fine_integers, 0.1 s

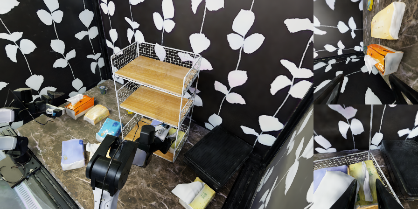R 509 -186 96, 94 -9 -33, -10 -99 -2, 42. L 286 396 147, 93 5 -37, -37 -2 -93, 95. Camera 7 -513 800, 59 49 -64, 64 -77 0
50938,-18585,9596,25204,-1445,17924,4236,28568,39601,14738,-15134,14368,-9752,9517

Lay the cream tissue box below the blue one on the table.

50826,-18533,5156,25569,-872,17310,4191,28571,39587,14739,-15137,14357,-9759,9540
